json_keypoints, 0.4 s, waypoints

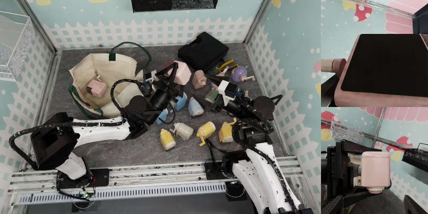R 209 -158 339, 55 82 16, 76 -57 30, 75. L 265 -89 345, 73 -61 32, -5 42 91, 77. Camera -158 1 873, 49 -3 -87, -6 -100 0
{"right": {"points": [143.1, -256.3, 319.3, 172.8, -130.9, 324.9, 245.2, -185.1, 353.2]}, "left": {"points": [177.9, -15.8, 305.8, 262.5, -68.2, 388.6, 267.6, -108.9, 300.8]}}

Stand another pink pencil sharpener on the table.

{"right": {"points": [143.8, -256.6, 318.3, 172.9, -131.1, 324.3, 245.2, -184.9, 352.8]}, "left": {"points": [178.5, -13.4, 307.8, 263.3, -74.3, 373.2, 266.5, -98.4, 322.4]}}
